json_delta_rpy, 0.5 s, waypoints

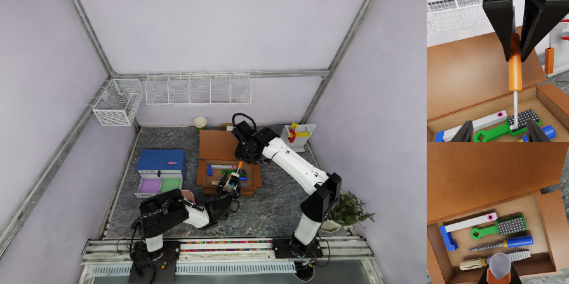R 335 -87 213, 34 6 -94, -35 -92 -19, 15. L 270 -33 166, 95 -32 -2, -32 -93 -18, 50. Camera -115 52 888, 63 0 -77, -1 -100 -1

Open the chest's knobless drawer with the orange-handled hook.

{"right": {"position": {"x": -1.9, "y": 15.9, "z": -0.8}, "rotation": {"roll": -0.1, "pitch": 1.4, "yaw": 1.1}, "grip": 0.00}, "left": {"position": {"x": -2.5, "y": -8.0, "z": 18.0}, "rotation": {"roll": -0.6, "pitch": -2.4, "yaw": -0.7}, "grip": 0.52}}
